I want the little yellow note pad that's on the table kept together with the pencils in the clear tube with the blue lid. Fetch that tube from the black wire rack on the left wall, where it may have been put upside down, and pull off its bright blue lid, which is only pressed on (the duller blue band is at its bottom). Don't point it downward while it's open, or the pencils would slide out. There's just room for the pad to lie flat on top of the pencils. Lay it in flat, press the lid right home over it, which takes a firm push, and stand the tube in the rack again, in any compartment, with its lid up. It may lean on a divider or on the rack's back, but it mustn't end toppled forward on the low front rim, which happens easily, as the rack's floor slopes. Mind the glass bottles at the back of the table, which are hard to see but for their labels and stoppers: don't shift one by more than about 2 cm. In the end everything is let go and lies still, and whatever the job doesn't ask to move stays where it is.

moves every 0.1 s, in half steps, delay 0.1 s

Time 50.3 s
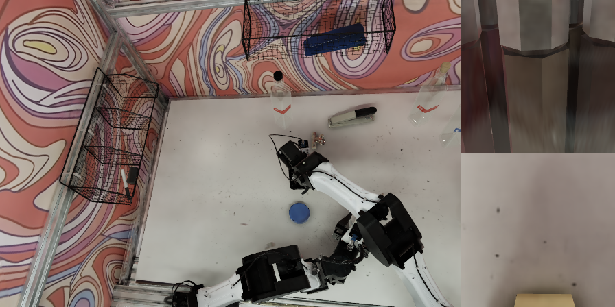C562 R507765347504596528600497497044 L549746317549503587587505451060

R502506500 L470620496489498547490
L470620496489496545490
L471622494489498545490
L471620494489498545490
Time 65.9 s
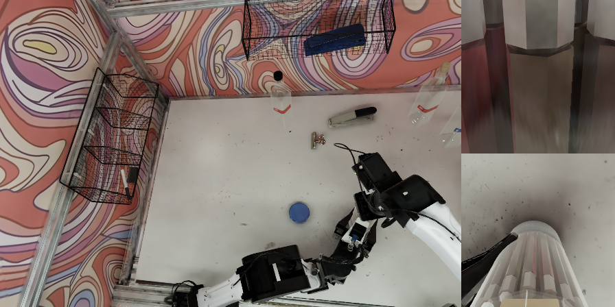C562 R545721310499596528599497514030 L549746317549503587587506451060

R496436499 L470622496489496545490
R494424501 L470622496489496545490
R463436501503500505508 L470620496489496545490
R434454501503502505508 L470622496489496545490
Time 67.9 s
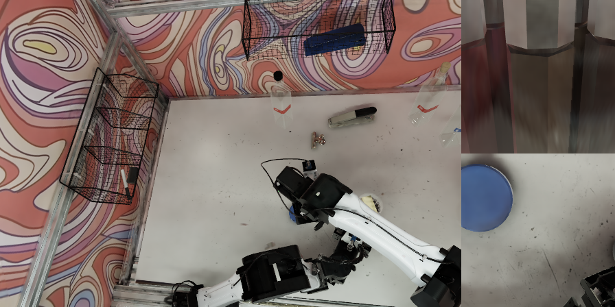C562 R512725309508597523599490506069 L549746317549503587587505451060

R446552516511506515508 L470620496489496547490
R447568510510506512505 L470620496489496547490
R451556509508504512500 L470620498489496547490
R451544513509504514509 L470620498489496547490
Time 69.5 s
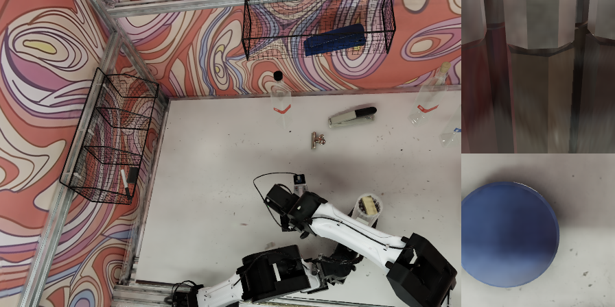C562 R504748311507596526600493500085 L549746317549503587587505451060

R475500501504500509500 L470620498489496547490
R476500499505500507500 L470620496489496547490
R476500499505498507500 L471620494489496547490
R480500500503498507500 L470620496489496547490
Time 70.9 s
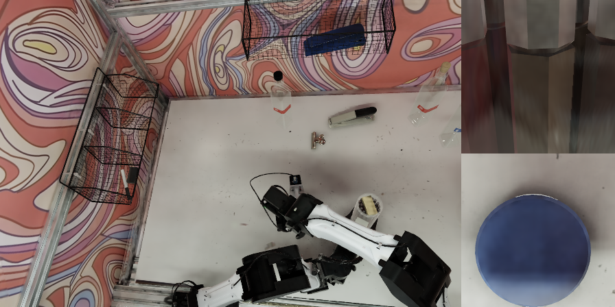C562 R500753313505596527600495500085 L549746317549503587587505451060

R490520541503498505500 L470620496489496547490
R486518542503496505500 L470620496489496547490
R487520536503496505500 L470620496489496547490
R486516528503496505500 L470620496489496547490
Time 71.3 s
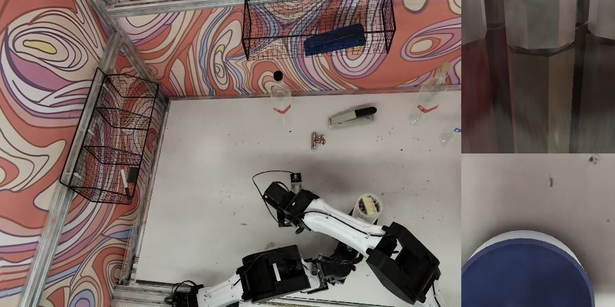C562 R501759317506596526600494498085 L549746317549503587587505451060

R486510520505496505500 L470620496489496547490
R489506516503496505500 L470620496489496547490
R491508513503496505500 L470620498489496547490
R496512507 L470620496489496547490
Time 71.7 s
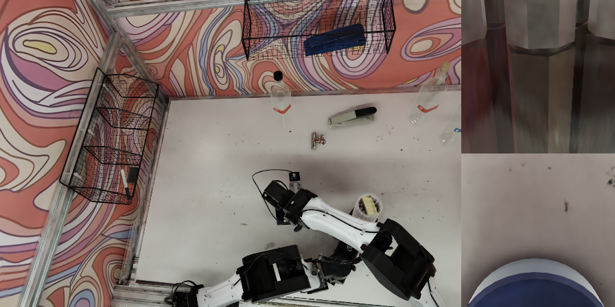C562 R499762319505596527600495499085 L549746317549503587587505451060

R499516506 L470620496489496547490
R501518504 L470620496489496547490
R501516506 L470620496489496547490
R501510504 L470620496489496547490
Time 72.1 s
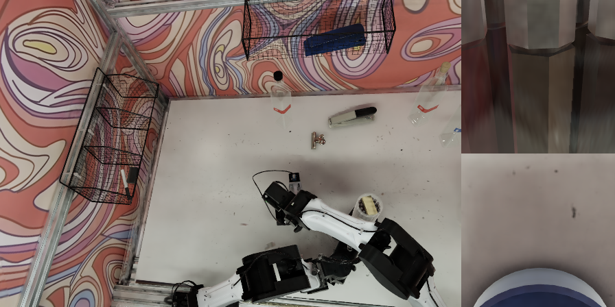C562 R499764319504596528600496499085 L549746317549503587587505451060

R501506506 L470620496489496547490
R501502504 L470620498489496547490
R501502504 L470620496489496547490
R503502505 L470620496489496547490
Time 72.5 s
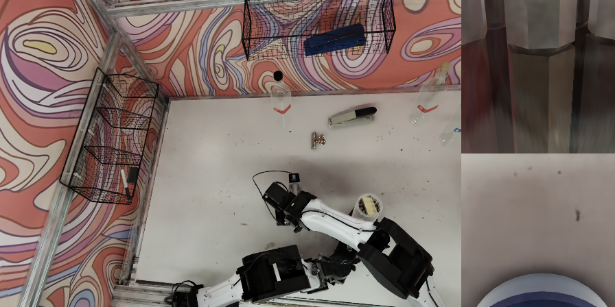C562 R499765320504596529600497499085 L549746317549503587587505451060

R504502503 L470620496489496547490
L470620496489496547490
L470620496489496547490
L470620496489496547490
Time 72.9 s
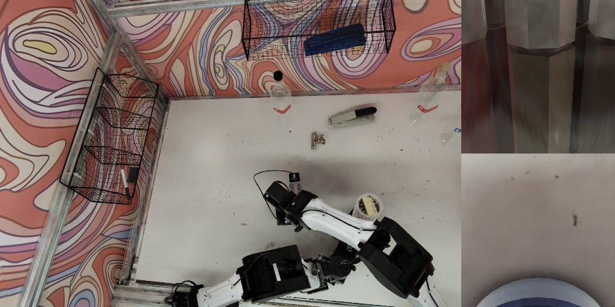C562 R499765320503596528600497500085 L549746317549503587587505451060

L470620498489496547490
R500500500500500500462 L470620496489496547490
R500500500500500500462 L470620496489496547490
R500500500500500500480 L470620496489496547490
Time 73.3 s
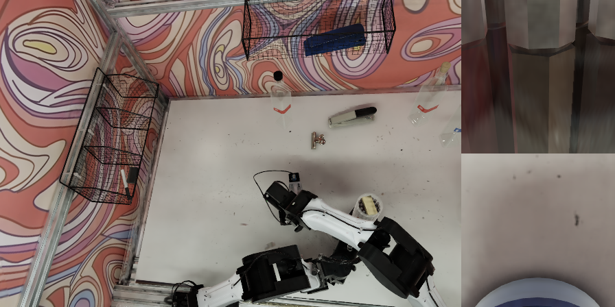C562 R499765320503596528600497501065 L549746317549503587587505451060

R500500500500500500486 L470620496489496547490
R500500500500500500486 L470620496489496547490
R500500500500500500486 L470620496489496547490
R500478500 L470620496489496547490
R500456500 L470620496489496547490
R508414500 L470620496489496547490
R515374499 L470620498489496547490
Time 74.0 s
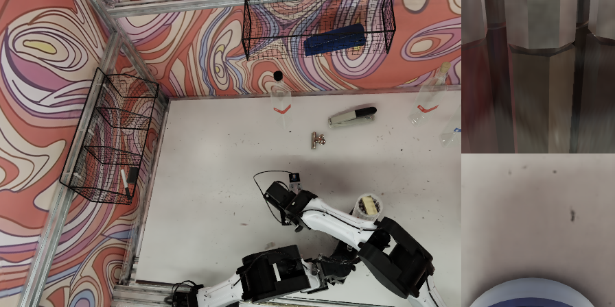C562 R500765320504596527600495501062 L549746317549503587587505451060

R520342500 L470620496489496547490
R527322495505498505490 L470620496489496547490
R522362494 L470620496489496547490
R527372487 L470620496489496547490
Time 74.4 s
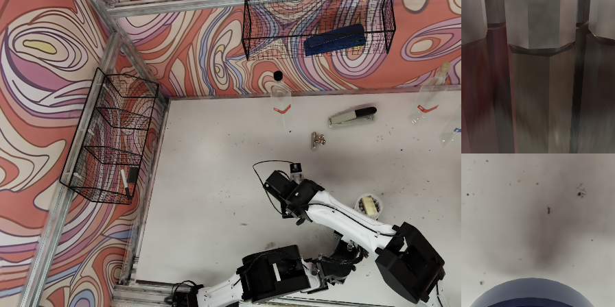C562 R501747321503596528600497500062 L549746317549503587587505451060

R532374482 L470620496489496547490
R536354483 L470620496489496547490
R540338482 L470620496489496547490
R552344474 L470620496489496547490
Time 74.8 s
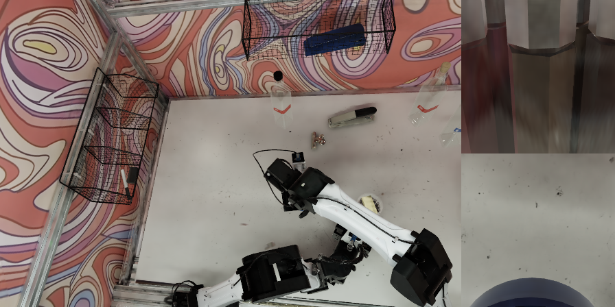C562 R503734321503596528600496501062 L549746317549503587587505451060

R562356463498496498490 L470620496489496547490
R579378452 L470620498489496547490
R589396444 L470620498489496547490
R596420438 L470620496489496547490
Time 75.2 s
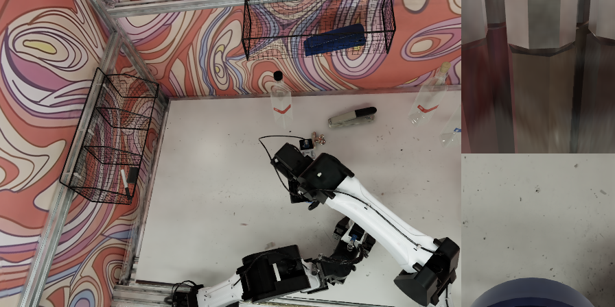C562 R510713319503596528600497502062 L549746317549503587587505451060

R596434438 L470620496489496547490
R580454447 L470620496489496547490
R575468452 L470620496489496547490
R573478453 L470620496489496547490
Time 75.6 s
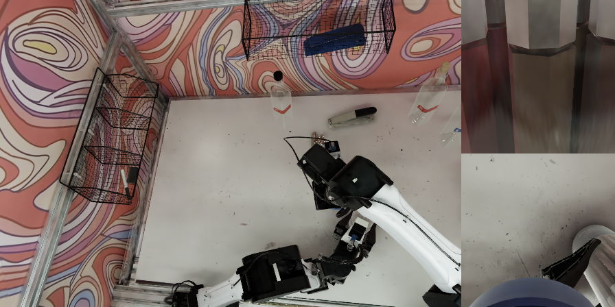C562 R523706313504596527600495502062 L549746317549503587587505451060

R573484453503496505490 L470620496489496547490
R549476469507496507490 L470620496489496547490
R538474475509496508490 L470620496489496547490
R531478480509496508490 L470620496489496547490
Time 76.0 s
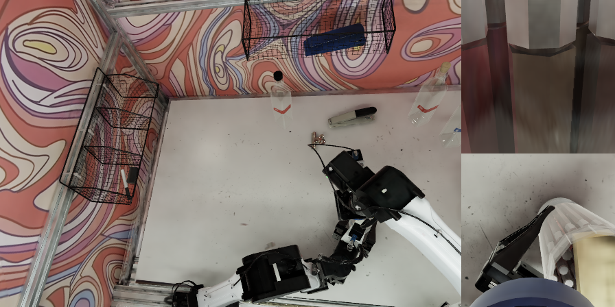C562 R535706306505597525600494502062 L549746317549503587587505451060

R533484478507496505490 L470620496489496547490
R531480480507498505490 L470620496489496547490
R524476482507498505490 L470620498489496547490
R519478485507498505490 L470620498489496547490
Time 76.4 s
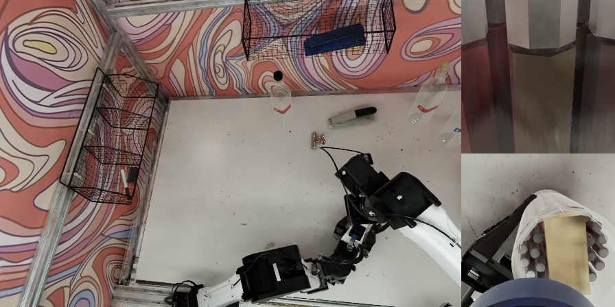C562 R539707303505597525600494503062 L549746317549503587587505451060

R519482485507498505490 L470620496489496547490
R520482484507498505490 L471620494489496547490
R519480485507498505490 L470620496489496547490
R517480487507498507490 L470620496489496547490
